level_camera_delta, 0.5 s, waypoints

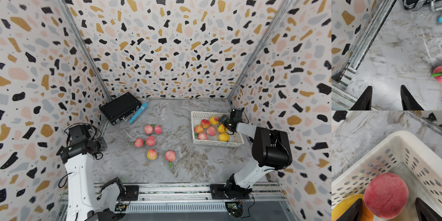R 476 732 503, 21 74 64, 75 30 -59, 77. L -359 615 253, -25 87 42, 86 -1 51, 40. Camera 790, 1 77 64, 100 -2 0

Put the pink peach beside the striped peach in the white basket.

R450427478502490495499 L500500500500500500501
